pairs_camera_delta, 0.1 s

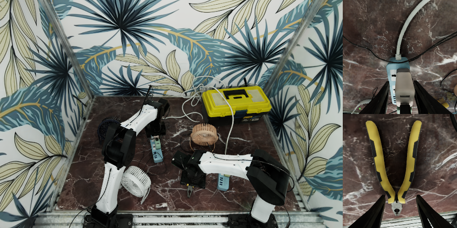R 100 332 849, 1 63 77, 98 14 -13, 59. L -85 124 963, -4 63 78, 97 -15 18, 46. Camera 889, 2 -62 -78

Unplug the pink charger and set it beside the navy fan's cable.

R: position x=-7 y=+1 z=+7 rotation rx=+0.5 ry=-1.0 rz=+1.3 grip=+1 | L: position x=+0 y=-5 z=+2 rotation rx=+2.4 ry=+0.0 rz=-1.3 grip=-1
